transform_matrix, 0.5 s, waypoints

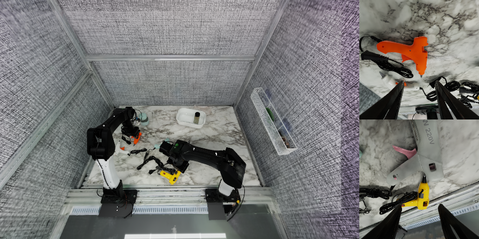R 147 -40 92, 1 3 -100, -56 -83 -3, 67. L 373 286 78, -6 1 -100, -28 -96 1, 62. Camera -125 -48 887, 63 -1 -78, -1 -100 0
right matrix: 0.829 -0.560 0.013 0.147 -0.560 -0.828 0.026 -0.040 -0.003 -0.029 -1.000 0.092; gripper: 0.067
left matrix: 0.959 -0.278 -0.060 0.373 -0.278 -0.960 0.010 0.286 -0.060 0.007 -0.998 0.078; gripper: 0.062

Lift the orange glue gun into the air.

right matrix: 0.828 -0.560 -0.005 0.144 -0.560 -0.828 -0.010 -0.047 0.002 0.011 -1.000 0.090
left matrix: 0.953 -0.303 -0.017 0.376 -0.303 -0.953 0.001 0.282 -0.017 0.004 -1.000 0.089
